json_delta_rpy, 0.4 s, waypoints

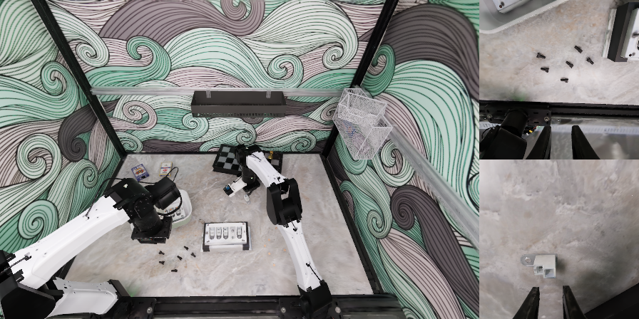R 448 -110 50, -1 0 -100, 87 50 -1, 23. L 156 177 200, 0 1 -100, 4 -100 -1, 20. Camera -123 -65 854, 69 -1 -72, 0 -100 1

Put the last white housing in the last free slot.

{"right": {"position": {"x": -6.0, "y": 6.4, "z": -5.8}, "rotation": {"roll": -0.1, "pitch": 0.2, "yaw": 3.1}}, "left": {"position": {"x": -0.1, "y": 0.1, "z": -0.1}}}
